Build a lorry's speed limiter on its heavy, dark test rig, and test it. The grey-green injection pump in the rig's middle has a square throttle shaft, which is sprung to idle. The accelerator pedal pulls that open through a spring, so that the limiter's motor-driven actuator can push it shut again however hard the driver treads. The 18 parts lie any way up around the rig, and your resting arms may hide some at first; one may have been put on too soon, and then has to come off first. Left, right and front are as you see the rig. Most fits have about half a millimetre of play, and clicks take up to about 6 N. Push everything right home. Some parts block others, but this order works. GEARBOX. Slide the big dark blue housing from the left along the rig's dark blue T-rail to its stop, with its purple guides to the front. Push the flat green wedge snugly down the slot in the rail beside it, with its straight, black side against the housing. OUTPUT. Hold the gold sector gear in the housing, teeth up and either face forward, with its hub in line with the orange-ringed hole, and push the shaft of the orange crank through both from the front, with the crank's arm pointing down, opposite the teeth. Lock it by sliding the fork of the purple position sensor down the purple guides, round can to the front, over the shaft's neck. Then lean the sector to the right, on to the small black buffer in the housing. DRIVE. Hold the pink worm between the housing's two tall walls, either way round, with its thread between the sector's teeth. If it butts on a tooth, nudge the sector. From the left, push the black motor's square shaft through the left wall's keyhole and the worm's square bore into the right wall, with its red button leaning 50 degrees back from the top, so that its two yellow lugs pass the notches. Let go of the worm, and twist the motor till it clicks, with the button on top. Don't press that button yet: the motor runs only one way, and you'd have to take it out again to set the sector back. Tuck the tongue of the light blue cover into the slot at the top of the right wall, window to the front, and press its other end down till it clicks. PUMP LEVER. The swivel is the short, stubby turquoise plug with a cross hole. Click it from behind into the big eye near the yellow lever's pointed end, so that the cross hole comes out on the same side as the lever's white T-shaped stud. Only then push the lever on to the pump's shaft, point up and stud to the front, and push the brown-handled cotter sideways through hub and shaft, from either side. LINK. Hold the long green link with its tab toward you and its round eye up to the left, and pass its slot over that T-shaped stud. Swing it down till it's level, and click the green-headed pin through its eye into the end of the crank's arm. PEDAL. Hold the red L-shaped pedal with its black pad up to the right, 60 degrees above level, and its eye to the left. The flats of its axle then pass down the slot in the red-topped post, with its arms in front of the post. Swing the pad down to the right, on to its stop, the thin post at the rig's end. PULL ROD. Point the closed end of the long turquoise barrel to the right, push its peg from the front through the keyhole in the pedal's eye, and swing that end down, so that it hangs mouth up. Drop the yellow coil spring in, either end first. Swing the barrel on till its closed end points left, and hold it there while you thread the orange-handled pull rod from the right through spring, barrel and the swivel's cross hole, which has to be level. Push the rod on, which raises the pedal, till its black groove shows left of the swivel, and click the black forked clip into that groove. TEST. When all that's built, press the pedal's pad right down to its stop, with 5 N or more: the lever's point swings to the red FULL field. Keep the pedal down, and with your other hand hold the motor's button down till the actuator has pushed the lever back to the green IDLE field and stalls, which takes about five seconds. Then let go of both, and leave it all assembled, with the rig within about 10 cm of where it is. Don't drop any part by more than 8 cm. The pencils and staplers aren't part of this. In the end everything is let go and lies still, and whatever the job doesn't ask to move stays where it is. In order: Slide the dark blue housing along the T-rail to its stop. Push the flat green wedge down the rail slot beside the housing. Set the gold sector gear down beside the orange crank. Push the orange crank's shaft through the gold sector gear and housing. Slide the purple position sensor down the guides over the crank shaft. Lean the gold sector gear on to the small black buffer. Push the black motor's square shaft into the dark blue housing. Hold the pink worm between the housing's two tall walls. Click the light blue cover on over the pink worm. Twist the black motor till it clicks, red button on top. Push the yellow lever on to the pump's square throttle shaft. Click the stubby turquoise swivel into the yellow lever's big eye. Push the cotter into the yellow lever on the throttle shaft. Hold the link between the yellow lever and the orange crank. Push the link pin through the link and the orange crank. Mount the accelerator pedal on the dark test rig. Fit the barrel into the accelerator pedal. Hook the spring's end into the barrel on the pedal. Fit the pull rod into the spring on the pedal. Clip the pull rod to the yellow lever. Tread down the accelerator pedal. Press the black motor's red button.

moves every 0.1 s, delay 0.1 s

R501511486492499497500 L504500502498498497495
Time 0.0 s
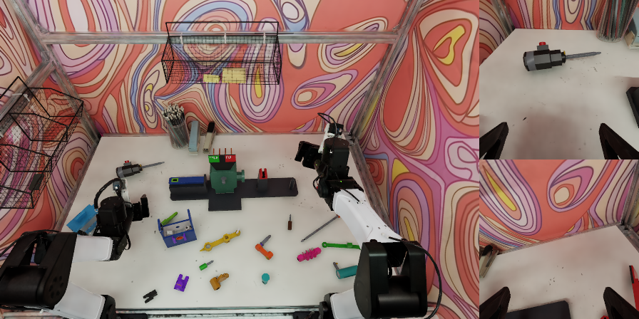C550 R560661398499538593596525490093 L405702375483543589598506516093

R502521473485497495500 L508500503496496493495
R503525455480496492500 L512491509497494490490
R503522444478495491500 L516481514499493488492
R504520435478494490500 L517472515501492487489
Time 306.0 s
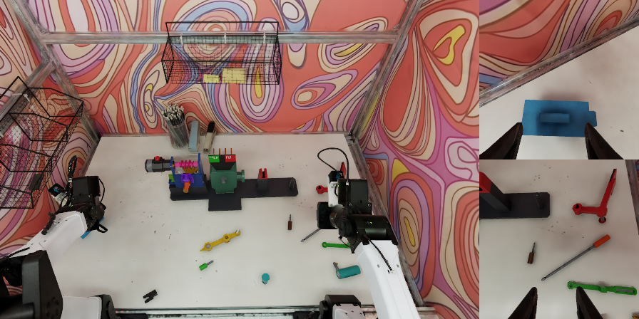C550 R563675347498579561600501501039 L371695355437569536550500587063

L498513503499503499500
L498513502499503498500
L498513502500503498500
L498513502500503498500
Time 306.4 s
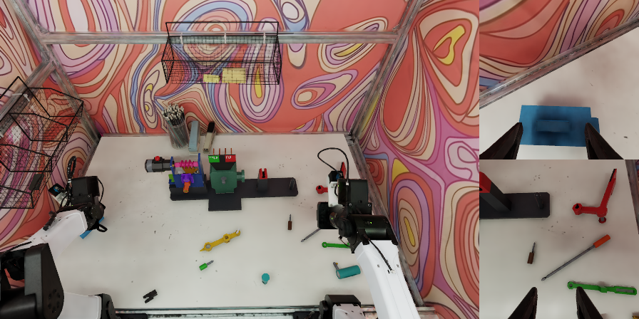C550 R563675347498579561600501501039 L370697356437569535549500587063

L499514501499503498488
L500513500498503498488
L502511500499503499493
L503510499499503499500
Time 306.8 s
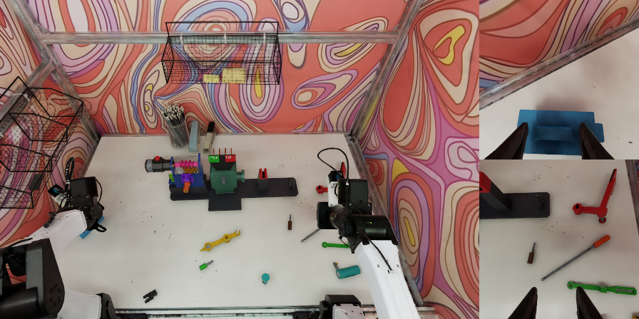C550 R563675347498579561600501501039 L368699356438570535549500587052

L503508499499503499500
L503508499499503498500
L503508499499503498500
L503508499499502498500
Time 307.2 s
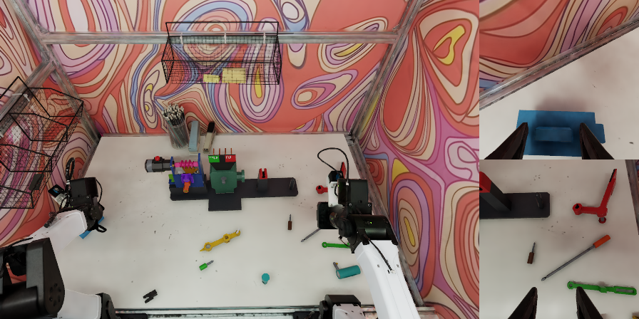C550 R563675347498579561600501501039 L368699356438570535550500587052

L503506499
L502504499
L501502500
hold
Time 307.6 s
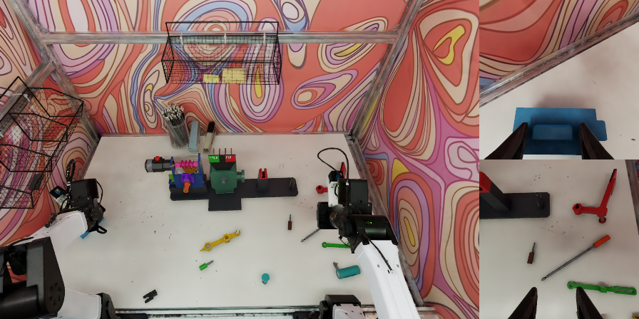C550 R563675347498579561600501501039 L369701356439571536551500586052

hold
hold
L500500499500500500471
L500500499500500501471
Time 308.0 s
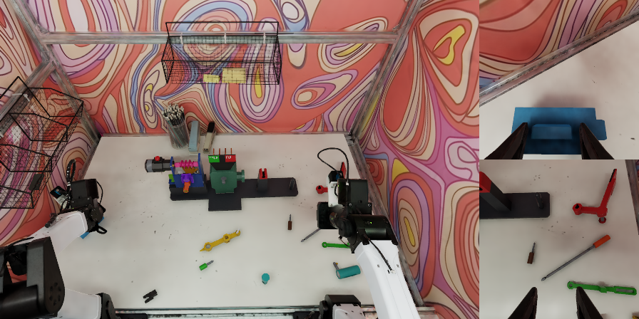C550 R563675347498579561600501501039 L369701356440571536551500586045

L500500499500500500485
L500500499500500500488
L500500499500500500488
L500500499500500500488
L501501497498500500490
L501503495
L503495492495500499490
L505487490493501499490
L513474493493503499490
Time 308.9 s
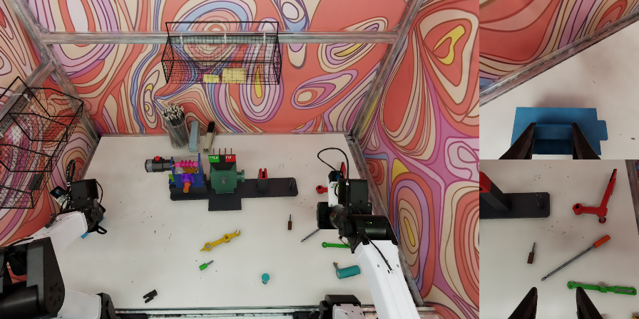C550 R563675347498579561600501501039 L369701355440572535552501586036

L519462499494506500490
L534453512496511501490
L545452520496516502490
L556456524495519503490
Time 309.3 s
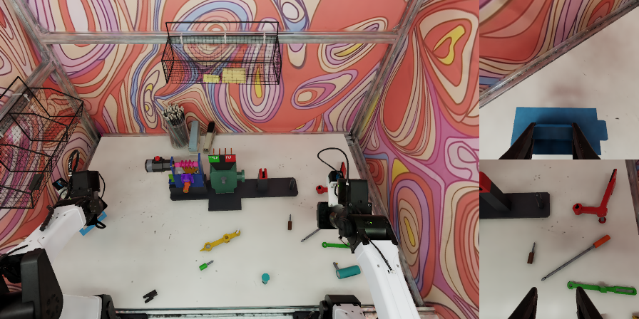C550 R563675347498579561600501501039 L376692357444574537559505581036

L559459523494520503490
L559462523492520504490
L558464524492520504490
L558465523491521505490
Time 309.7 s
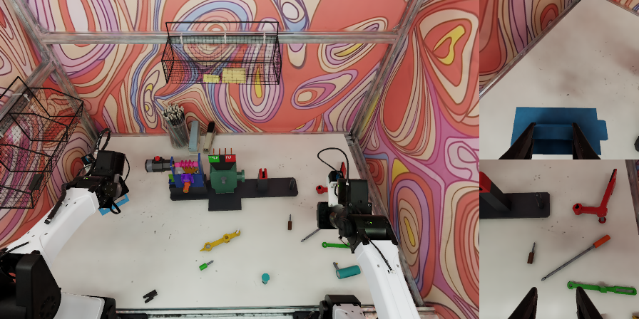C550 R563675347498579561600501501039 L397679368454575547577507563036

L559465522491522505490
L560465522491522504490
L560467521491523504490
L560469519490523503490
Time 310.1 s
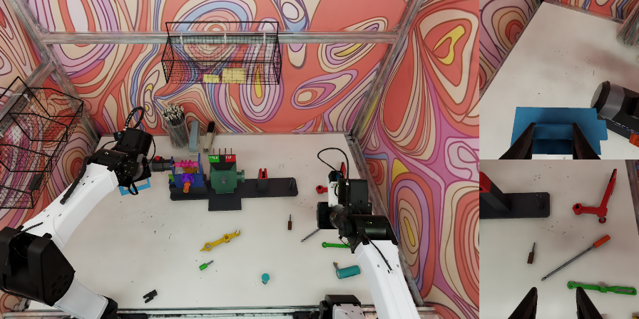C550 R563675347498579561600501501039 L415668377461577551588516544036

L574465526494526498490
L583463531498527493490
L571467530499523494490
L554474528500517496490
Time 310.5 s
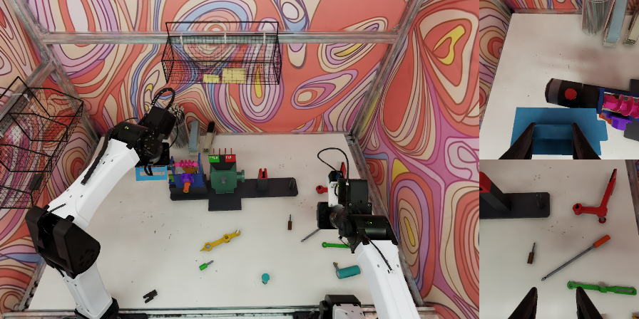C550 R563675347498579561600501501039 L433658384470581550595524519036

L551476528502514494490
L555475532510513489490
L560475536516511484490
L558486532517509482490
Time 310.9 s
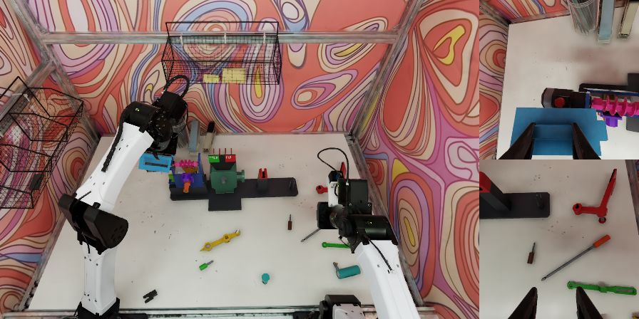C550 R563675347498579561600501501039 L437653389467582546594533508036

L557494531517508480490
L554502525514508481490
L552507521511508481490
L552507522509508481490
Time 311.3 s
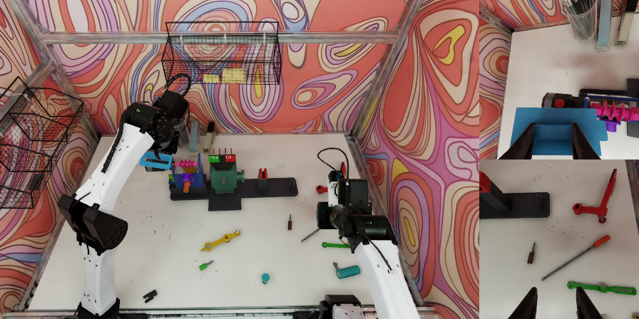C550 R563675347498579561600501501039 L437652390466580550594534509036

L553506522508508481490
L553506522508508481490
L553506522508508481490
L552506522508508481490
L553506522508508481490
L553506522508508481490
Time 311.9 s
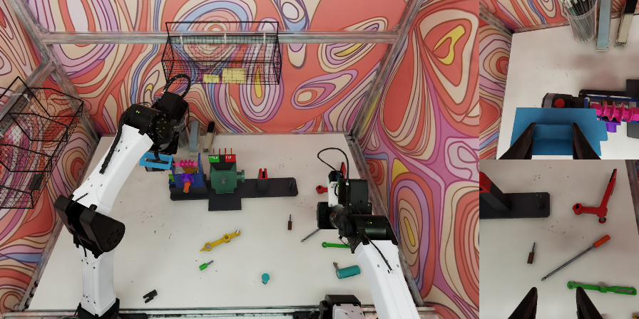C550 R563675347498579561600501501039 L437652390466579551594534509036

L553506522508508481490
L541506517506506486490
L530505511504505490490
L518503506502503494490
L507500501501502498490
L503499499500501499490
L499497497
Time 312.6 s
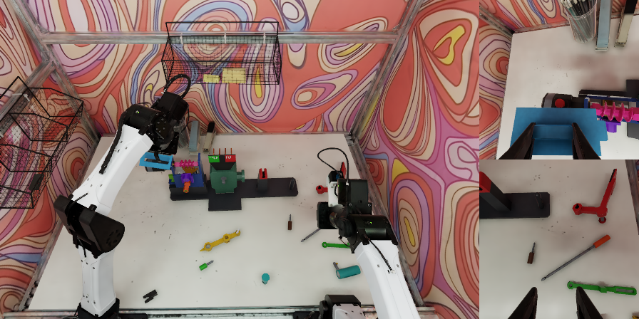C550 R563675347498579561600501501038 L437652390467579551594534509036

L500498497
L502498497
L503498497
L503498497
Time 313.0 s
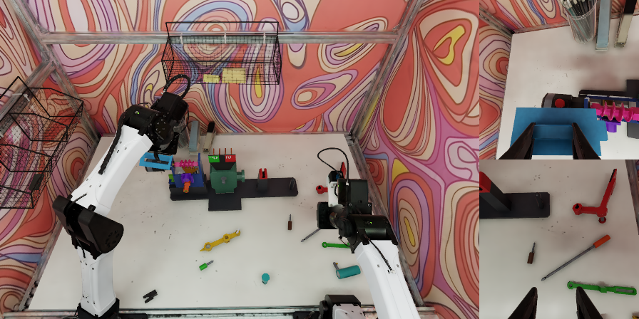C550 R563675347498579561600501501038 L437652390467579551594534509036

L503498497
L503498497
L503498497
L503498498
L502498498
L502498498
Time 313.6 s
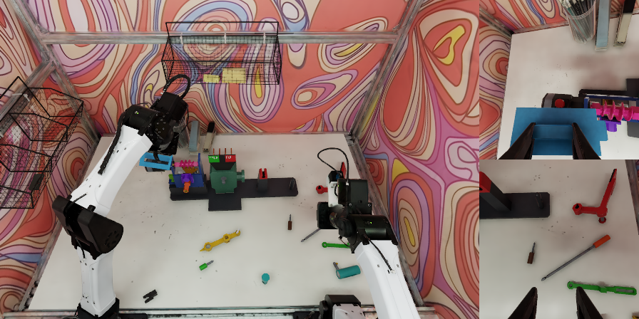C550 R563675347498579561600501501038 L437652390467579551594534508036

L502498498
L501498499
L500498499
L500498499
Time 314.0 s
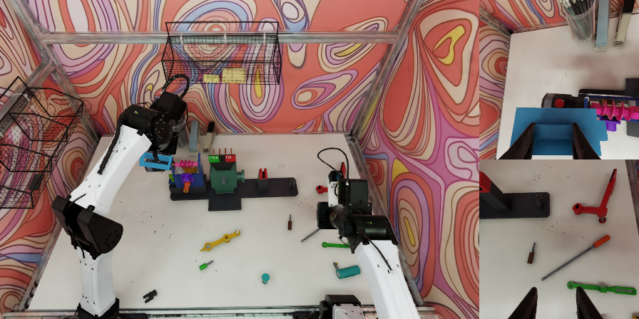C550 R563675347498579561600501501038 L437652390468580551594533507036

L500498499
L500498499
L500498500
L500498500
L500498500
L500498500
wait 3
L499494501503499500490
L498489501504500501490
L499482502508500501490
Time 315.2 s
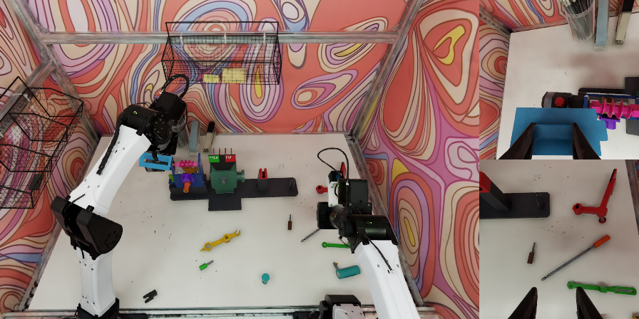C550 R563675347498579561600501501038 L437652389468580551594533507036

L499476503511500501490
L501473506514499502490
L502473508516499502490
L506481512515499501490
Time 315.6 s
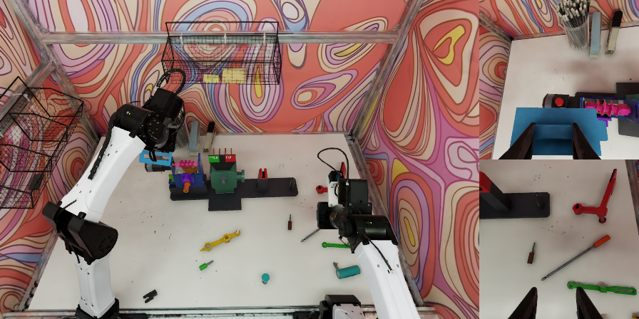C550 R563675347498579561600501501038 L439645389472576558595529508036

L510487514514499500490
L516495518511501497490
L521501519508502495490
L522507519504502493490
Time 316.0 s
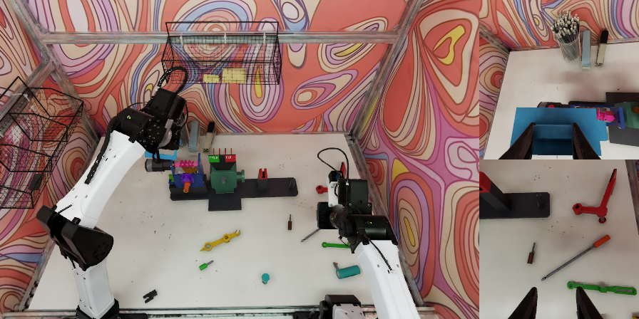C550 R563675347498579561600501501038 L443642390476571566597524509036

L524513518501503492490
L521521516497502495490
L518526515495502497490
L512527514494500499490
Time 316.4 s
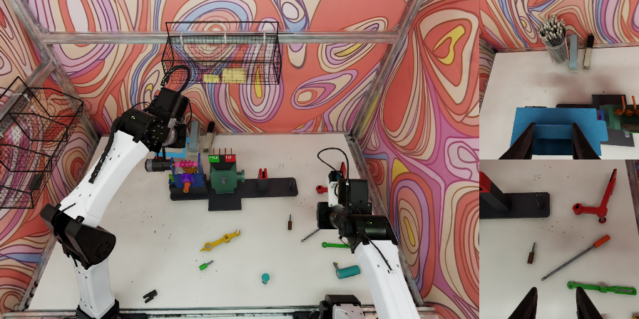C550 R563675347498579561600501501038 L449644393484573567599516505036

L506526512493499501490
L503522511495499501490
L500522510496498502490
L498522508496498503490
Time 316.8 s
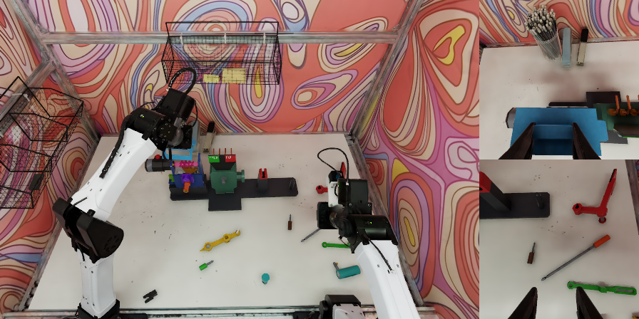C550 R563675347498579561600501501038 L452649394487576564599513504036

L497524507496498504490
L497523507496498504490
L497522508496499504490
L498516509498499504490
